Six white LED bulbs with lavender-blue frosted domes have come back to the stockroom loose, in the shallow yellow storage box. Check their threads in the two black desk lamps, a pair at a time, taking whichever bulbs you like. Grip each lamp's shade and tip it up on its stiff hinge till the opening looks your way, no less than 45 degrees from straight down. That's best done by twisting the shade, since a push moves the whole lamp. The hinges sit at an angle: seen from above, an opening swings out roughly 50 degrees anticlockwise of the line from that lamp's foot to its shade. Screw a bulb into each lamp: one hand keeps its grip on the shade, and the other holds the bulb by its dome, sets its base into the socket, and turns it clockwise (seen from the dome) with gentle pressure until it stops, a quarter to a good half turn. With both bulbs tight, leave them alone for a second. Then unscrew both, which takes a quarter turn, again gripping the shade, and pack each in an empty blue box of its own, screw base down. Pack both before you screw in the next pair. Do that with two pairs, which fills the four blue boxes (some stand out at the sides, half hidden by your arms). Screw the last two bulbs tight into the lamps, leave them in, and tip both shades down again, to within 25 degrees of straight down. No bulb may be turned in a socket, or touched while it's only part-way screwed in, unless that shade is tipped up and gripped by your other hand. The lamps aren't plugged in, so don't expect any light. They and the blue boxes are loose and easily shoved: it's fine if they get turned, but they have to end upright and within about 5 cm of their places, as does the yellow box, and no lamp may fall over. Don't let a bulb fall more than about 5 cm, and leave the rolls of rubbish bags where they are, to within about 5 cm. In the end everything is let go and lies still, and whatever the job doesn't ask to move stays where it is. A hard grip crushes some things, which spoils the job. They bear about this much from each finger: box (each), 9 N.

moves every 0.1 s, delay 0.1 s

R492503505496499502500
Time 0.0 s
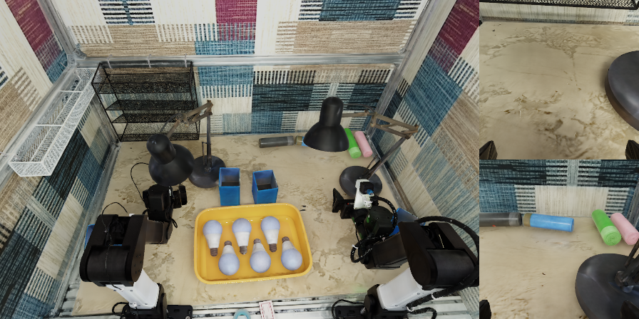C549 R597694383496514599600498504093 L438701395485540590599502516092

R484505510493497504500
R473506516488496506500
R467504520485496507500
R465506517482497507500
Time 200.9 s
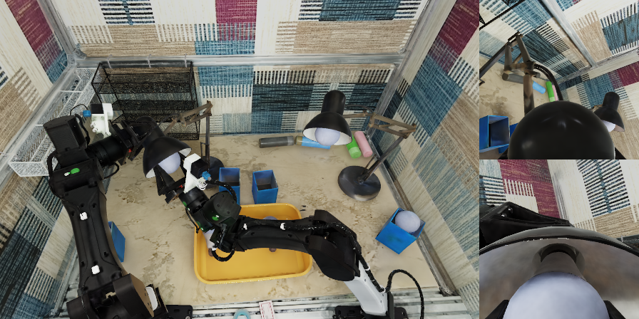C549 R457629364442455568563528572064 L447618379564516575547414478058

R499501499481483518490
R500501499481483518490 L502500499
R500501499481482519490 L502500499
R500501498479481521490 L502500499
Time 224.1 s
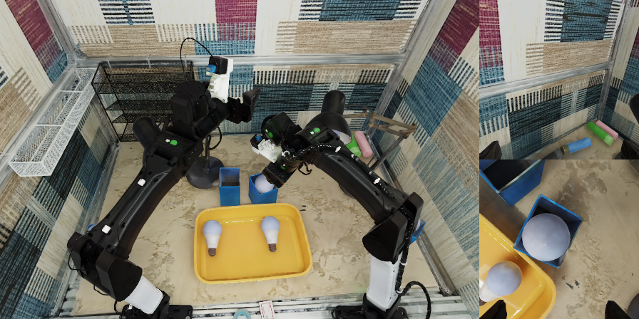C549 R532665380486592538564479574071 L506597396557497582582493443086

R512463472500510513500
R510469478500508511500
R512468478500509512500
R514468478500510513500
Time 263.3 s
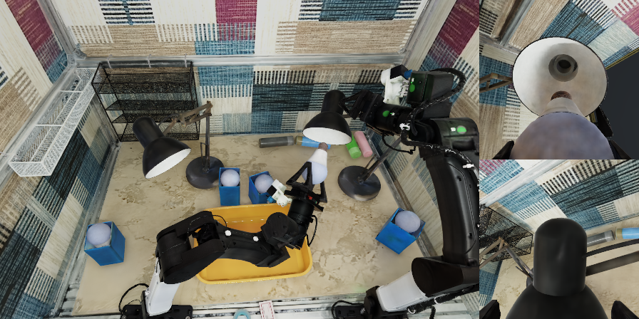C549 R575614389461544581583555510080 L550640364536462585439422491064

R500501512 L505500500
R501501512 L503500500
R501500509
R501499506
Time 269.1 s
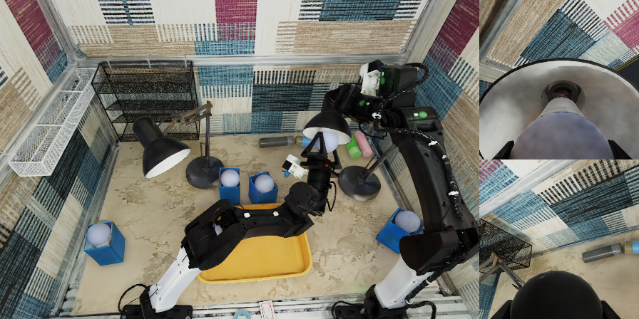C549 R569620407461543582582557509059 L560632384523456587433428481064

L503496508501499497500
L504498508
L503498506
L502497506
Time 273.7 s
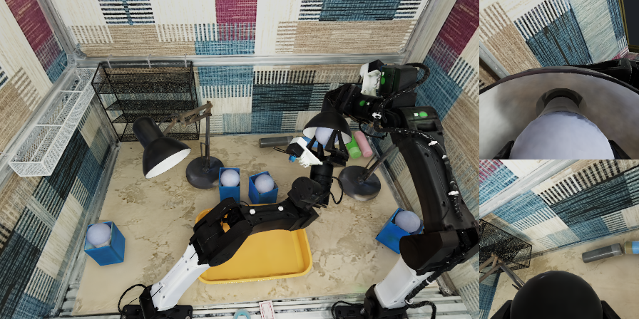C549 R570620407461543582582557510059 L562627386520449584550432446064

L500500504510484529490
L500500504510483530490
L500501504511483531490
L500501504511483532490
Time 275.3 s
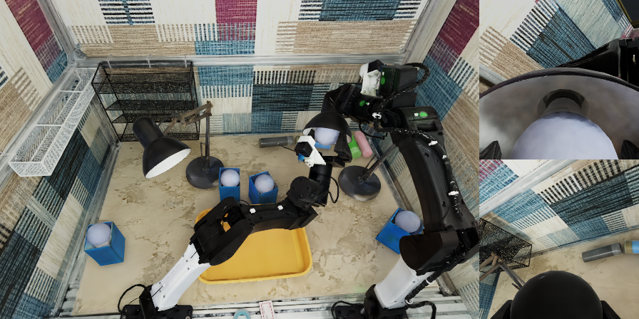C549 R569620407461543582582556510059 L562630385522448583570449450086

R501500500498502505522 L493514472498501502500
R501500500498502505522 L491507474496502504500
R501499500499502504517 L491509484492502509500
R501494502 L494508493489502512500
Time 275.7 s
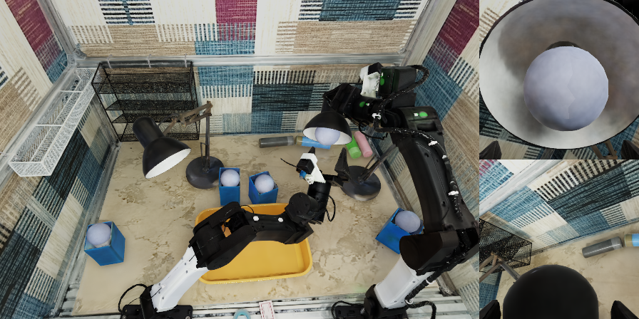C549 R570622406461545580580559505079 L564639379529453584573454449086

R508485493504500500500 L494510502486502514500
R514477483504500499500 L492517508484502516500
R516472469505500497500 L489523508483502517500
R516466457506501494500 L487526508483502517500
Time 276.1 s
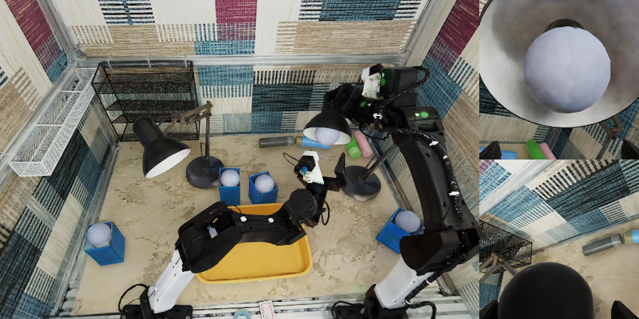C549 R572622404462547580580561502080 L563643379539472588579461452086

R511465458508500492500 L487523506485501513500
R506470456509500488500 L486522501486501511500
R503479457509502484500 L484522497486501511500
R500486455508503482500 L481523495485501511500
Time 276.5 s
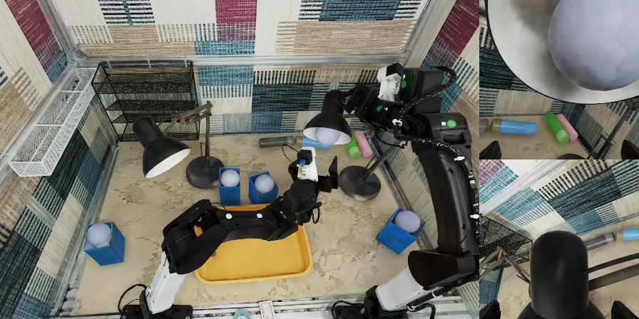C549 R574613390465544583583555505080 L561650381543491590584467456086

R497495454507501480500 L477520494485501510500
R499500456507501480500 L474519493485500509500
R500505459507500479500 L473521492484500509500
R503504474506501484500 L479516494488499506500
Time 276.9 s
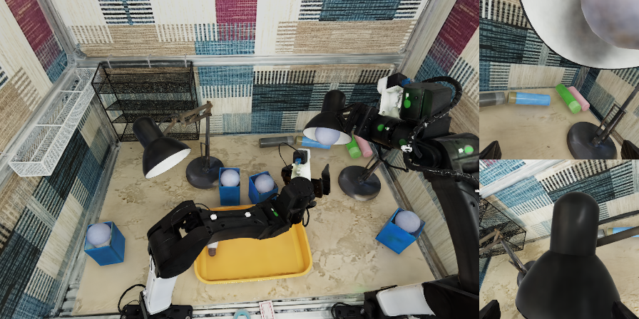C549 R569613374470545584590542510080 L556656380545509589586471459086

R501507478506499484500 L476519492488499507491
R496513479507497482500 L472523489486498508491
R491516478507495482500 L469523488486498509482
R489511483510494482500 L464521486484497509482
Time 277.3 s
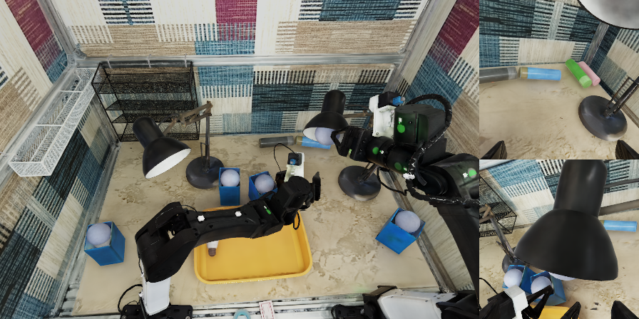C549 R566621365471550582595528516080 L550663377545526586589475461071

R490506491514495482500 L461523484483497509482
R491503497514496484500 L463522485485496508482
R490503503515497484510 L461525483484496508484
R489500508517498484510 L460526482484495509491
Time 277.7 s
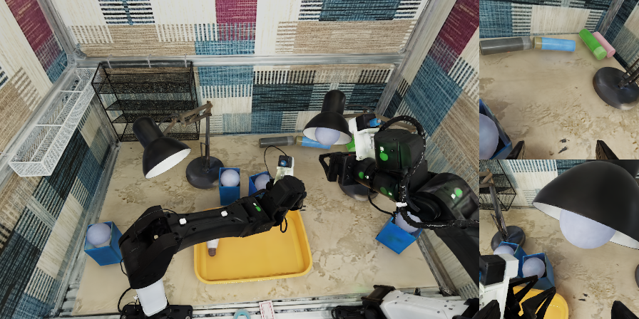C549 R561628361472549582596511526084 L542669373542543580591477465043

R489498509517498485505 L461525482485495509500
R490498509518499486500 L459523481485494509500
R491496509520500486500 L457523479484493509500
R491495508520500487500 L457522480485493508500
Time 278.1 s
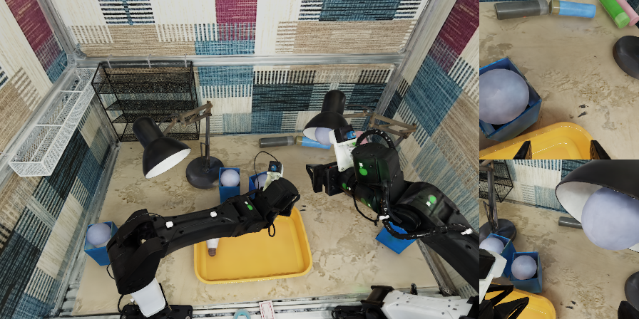C549 R555634361475545586595493532089 L532676368535560572594481471041

R491495507520501487500 L456522478484492509500
R491494506521502488500 L455522477484492509500
R492495504520502488500 L456521477485492509500
R493496501520503489500 L454520476485491510500
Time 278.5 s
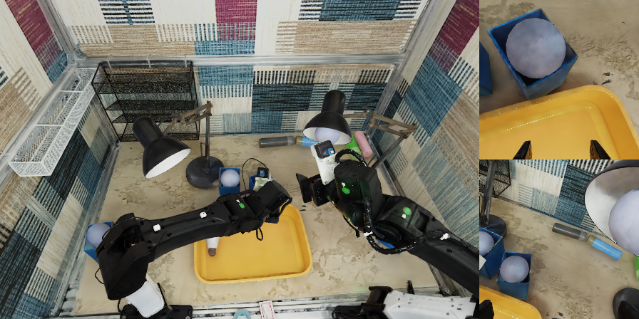C549 R550640361478537590591474533089 L521682361526574562596485478041

R494495499521504489500 L453520475485491510500
R494495497520505490500 L455519476486491510500
R496497495520506491500 L454519474486490511500
R498497493519507492500 L453517473486489511500
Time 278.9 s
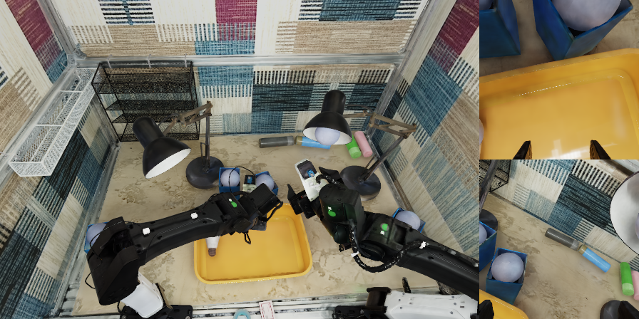C549 R545646359481527594585457530089 L511688354515585550599491486041

R500498492518507493500 L455516475487489511500
R502498489517508494500 L453515474487489512500
R504499486517508495500 L452515473487488512500
R505499486515508496500 L455513474488489512500
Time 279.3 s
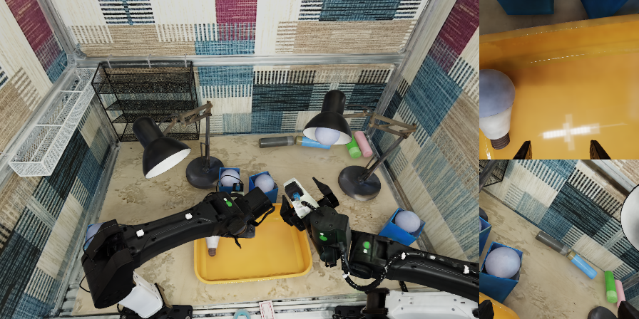C549 R543652354485516597580444522089 L500692347504593538600498495041

R508501483513508496500 L456512475489489512500
R509501482512508498500 L460511478490490511500
R509503482510508498500 L464510480492491511500
R510503485508508499500 L470509484494493509500
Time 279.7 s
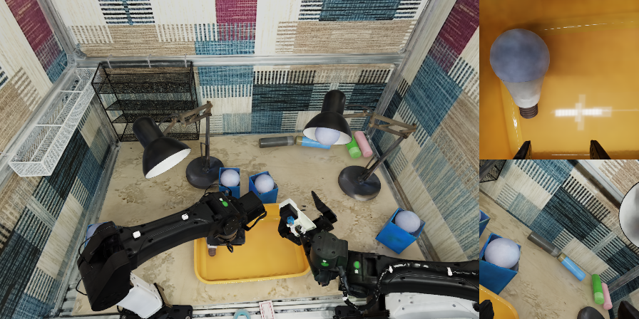C549 R543658347487507599575436514089 L491696341493596526600506503041

R510499488506507500500 L475507488496494508500
R510498490505506501500 L479506492498495506500
R509498492504505501500 L481505494499496506500
R508499494503504500500 L483504495500496505500
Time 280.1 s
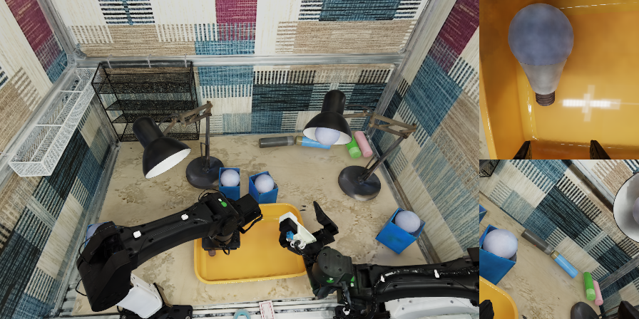C549 R544660343491502600574434509089 L487697338489597520599510505041

R506497496502504501500 L484503496500497505500
R505497496501503501500 L486503497501497504500
R504499495 L487502497501498504500
R505502494501502499500 L487502498502498504500
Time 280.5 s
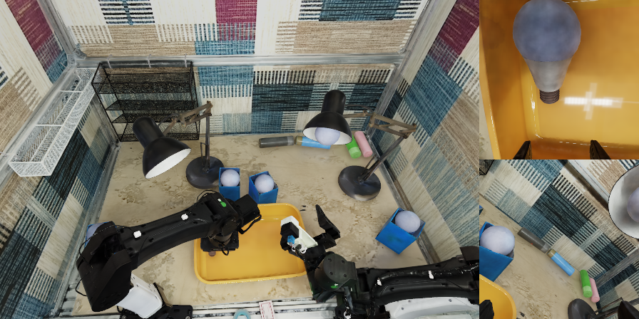C549 R545661342492501600575434507089 L486698338488597519599511506041

R505502495 L488501498502498504500
R504500497 L488501498502498504500
R503497499 L490500500502498504500
R502496499 L492500501502499503500
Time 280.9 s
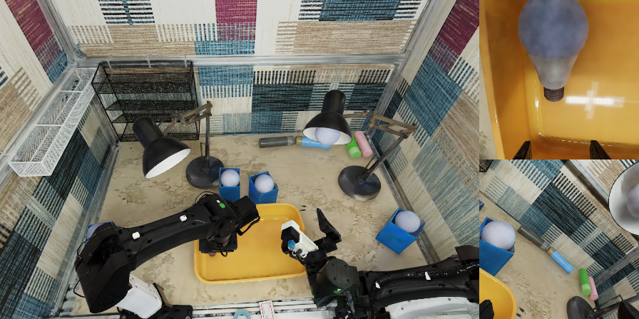C549 R546662341493501600574433506089 L485698337487597519599512507041

R502497500 L495500502502499502500
R501498500 L497500501
hold
hold
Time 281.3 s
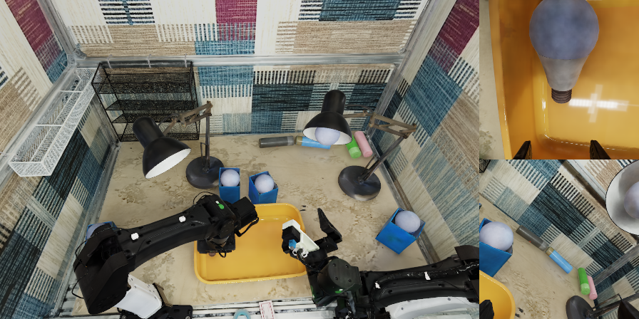C549 R546661340494500600574433505089 L483698337485597520599514509041

hold
hold
L499514500500502500500
L496529499499504499500
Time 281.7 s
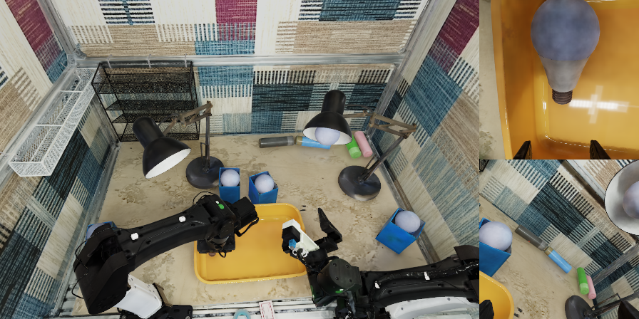C549 R546661340494500600574433505089 L483699337484597520599514509041

L498526500500504499500
L502524509501503497500
L508519516502503495500
L506521516502502496500
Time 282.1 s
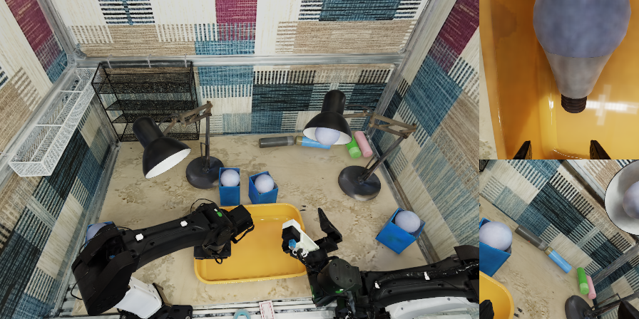C549 R546661340494500600574433505089 L480707337483597520598516508041

L506522512501503497500
L507520510500503498500
L506518509500503498500
L506516508
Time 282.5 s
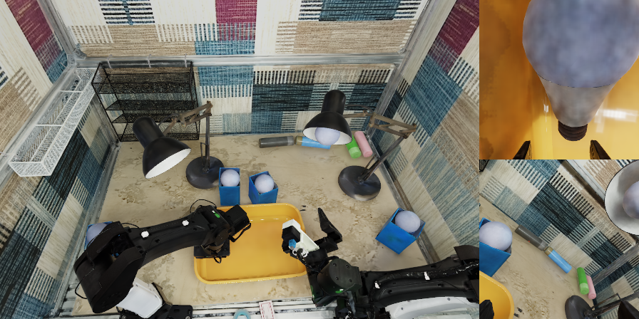C549 R546661340494500600574433505089 L479713339484597520599515507041

L505514506
L505513505
L504513505
L504514505
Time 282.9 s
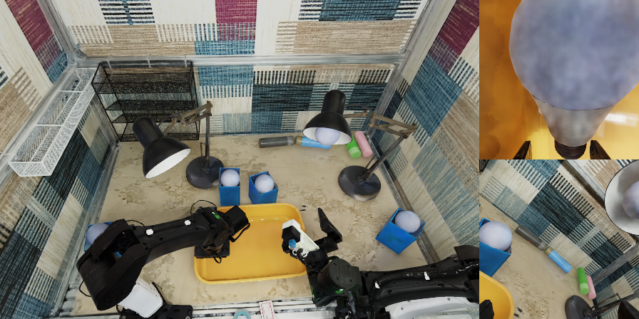C549 R546661340494500600574433505089 L479715340485597521599514507041

L504512504
L504509503
L505506503
L504505502
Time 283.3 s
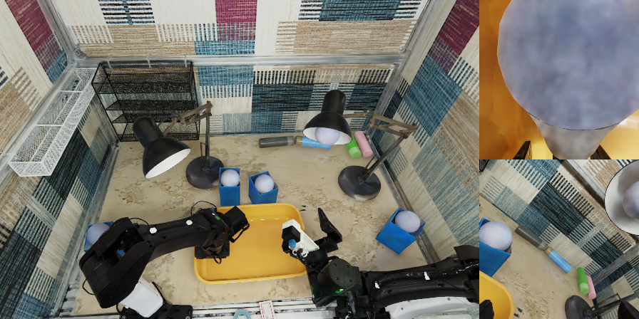C549 R546661340494500600574433505089 L479717341485597521599514507041

L504505502
L503505501499501499474
L503504501499501499474
L502502500499501499487
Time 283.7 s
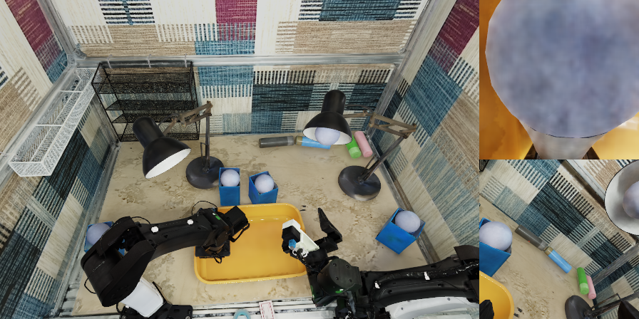C549 R546661340494500600574433505089 L480718342485597521599514506024

L502502500499500499491
L502502499499500500491
L502502499499500500491
L501502499
L501502499
L501502499
L501502499
L501502499
L502502499
R496500505499497504500 L502502499
R491501510498494508500 L501502499
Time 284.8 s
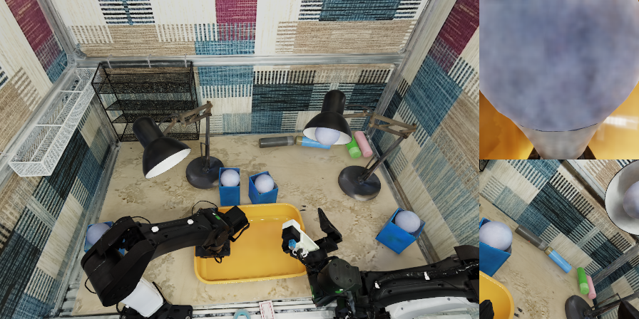C549 R546662340494501600574433505089 L480718342486597521599513505024

R485501516496490514500 L501502499
R479500520494486520500 L502502499
R475501519492484523500 L501502499
R473502518490482524500 L501502499
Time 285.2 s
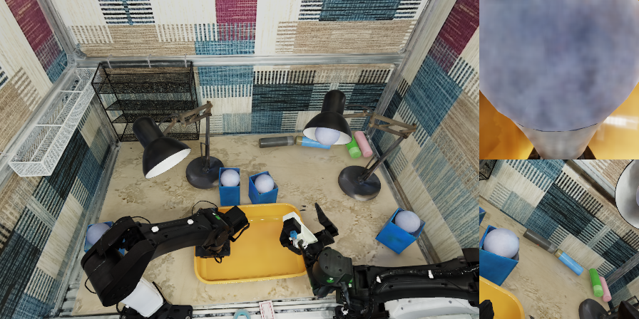C549 R544663347488504599582444512089 L480718342486597521599513505024

R473503515488482524500 L501502499
R475502514486483525500 L502502499
R476502511485484525500 L501488499
R478501510484484525500 L501473499
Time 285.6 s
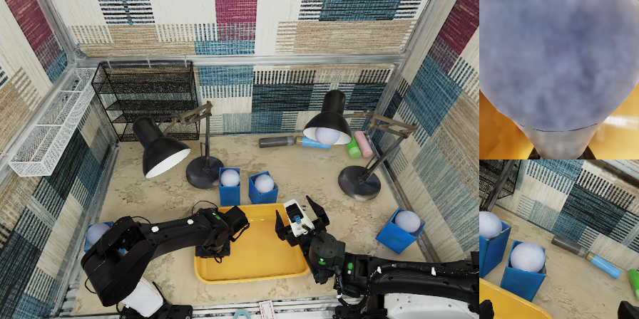C549 R539666354475512596590465528089 L480718342486597521599513505024

R479501508483485524500 L504463501501503499490
R481501507482486524500 L507456505504507498490
R482499505481487524500 L510464507507513498490
R483499504481488524500 L512473508509518498490
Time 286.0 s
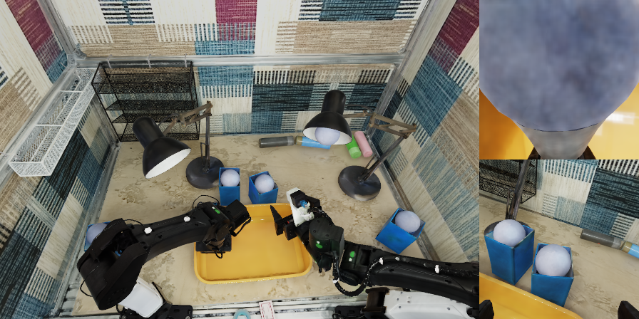C549 R536669358463522590591491540089 L482709343489597523599511501024

R484499502481489523500 L513482510511521500490
R485499501480490522500 L516484514514523499490
R486499501479491522500 L518485517517523499490
R487499501479491521500 L518486517518524499490
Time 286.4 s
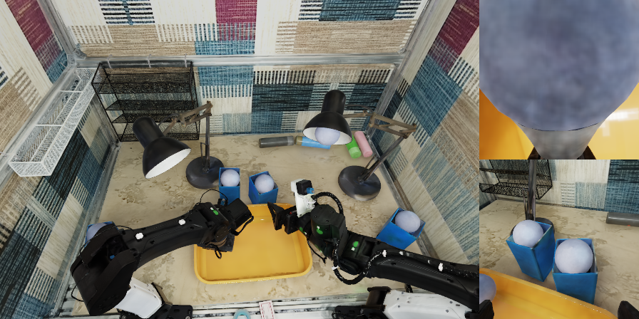C549 R534670360454529584589514544089 L486707344494595530598511484024

R488500500478492521500 L520484519519524500490
R488500499478492520500 L521483521521524500490
R489498498478493520500 L522481522522523500490
R490497497478493520500 L522480523523523500490
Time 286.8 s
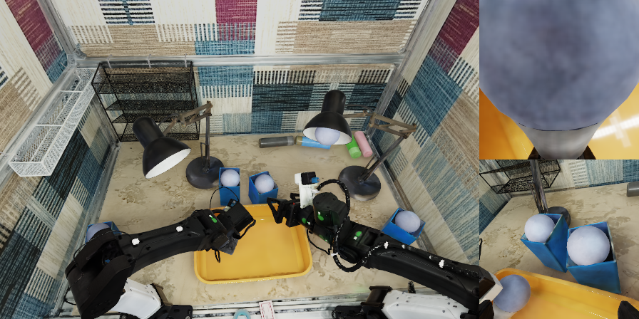C549 R532673362444538574581543540089 L491706347502590544590517460024

R491496496478494519500 L522478524524522500490
R491496496478494519500 L523476524525521500490
R492495496477495518500 L524474524526520501490
R493495496477495518500 L524472524527519501490
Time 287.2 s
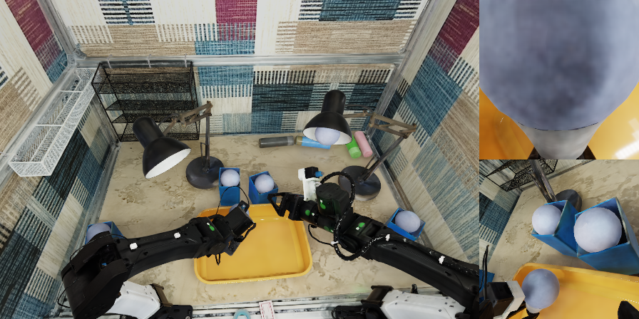C549 R532674362436543563571564528089 L495705352510581557578529445024

R494494495477495517500 L524469524528518502490
R494494494477495517500 L523467524529517502490
R494494493477496517500 L523464525529516502490
R495493493476496517500 L522462525530515502490
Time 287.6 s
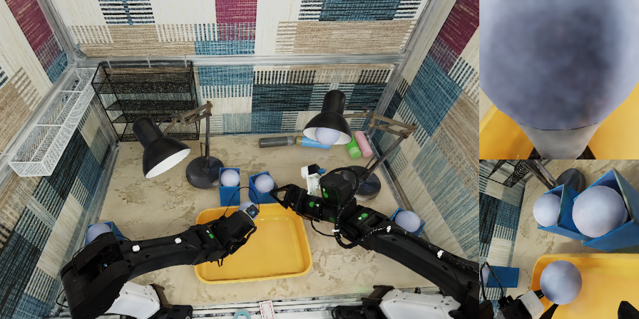C549 R532675361429547553560579510089 L500703356517570570564546438024

R496493493476496516500 L521459525531513503490
R497492493477497516500 L520458524531511503490
R495492493484496512500 L517463519524507500490
R495492492486496511500 L515464516522506500490
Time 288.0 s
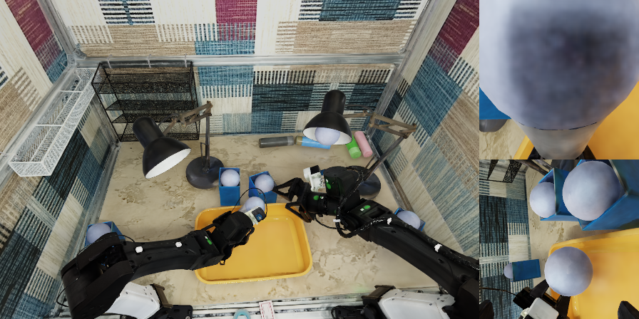C549 R532676360423549542549586490089 L503697361523554581551565443024

R496491494487496510500 L514466514521505500490
R497490496488497509500 L512468512520504501490
R497490497492497507500 L511473509516503499490
R496490497494497506500 L510473508515502498490
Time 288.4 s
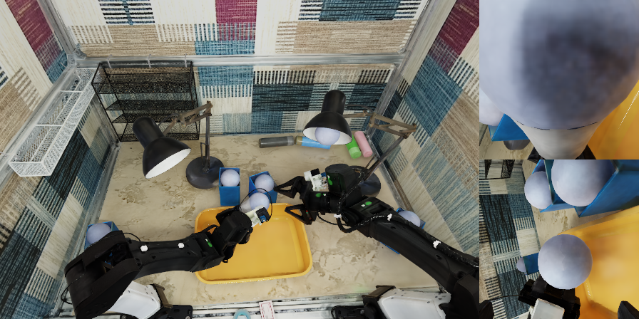C549 R532675359420548536543587478089 L505694364525544587543575450024

R497491497495497506500 L509473507514502497490
R498491498495498506500 L508473506514502498490
R498491499496498506500 L508475505513501497490
R498491499496497505500 L508475505512501497490
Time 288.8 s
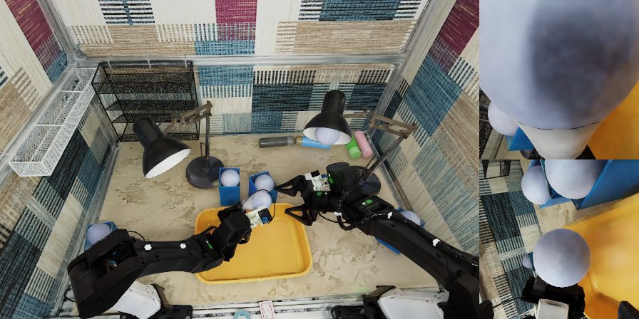C549 R532675358418548533540587471089 L506691366526536590539581456024

R498491499497497505500 L507476504512501497490
R497491499499497504500 L506478503509500496490
R497491499500497503500 L505480502507500495490
R497491499501497502500 L506482501506500494490
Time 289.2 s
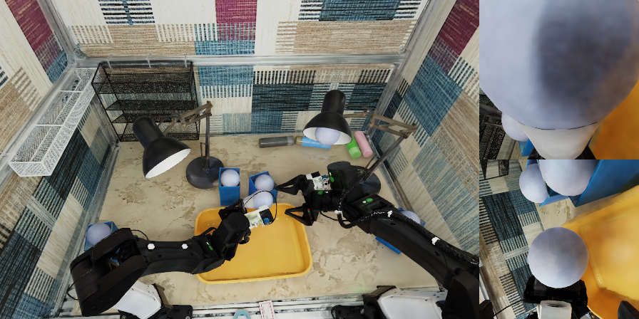C549 R533675358417547530538587468089 L507689366526532591536584460024

R497491500502497502500 L506483501505500493490
R497491500502497502500 L505483501505500493490
R497493500502498502500 L505485501504500493490
R498495500 L504487500503499494490
